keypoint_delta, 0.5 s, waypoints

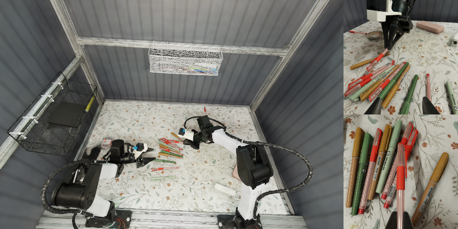R 100 816 452, -62 77 15, 19 -4 98, 8. L -86 772 357, 94 21 27, 27 2 -96, 50. Camera 871, 2 77 63, 100 -2 0

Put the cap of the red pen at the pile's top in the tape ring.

R550477490483476442466478427 L599528549506471481511472492
